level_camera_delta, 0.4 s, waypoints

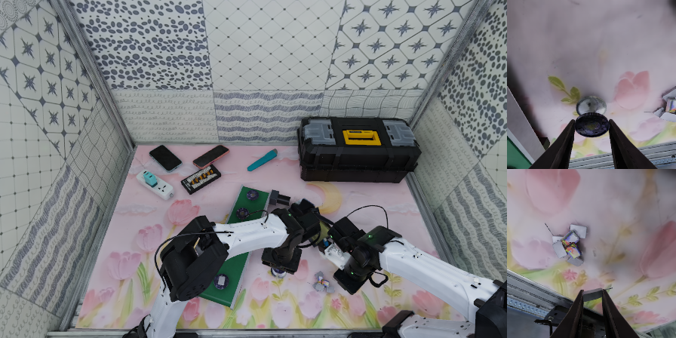R 266 825 264, 1 100 -1, 76 0 65, 22. L 81 847 320, 1 100 0, 94 -1 -33, 43. Camera 887, 0 77 64, 100 0 0

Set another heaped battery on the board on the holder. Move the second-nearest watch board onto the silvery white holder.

R500500500500500500496 L501523500499500502489
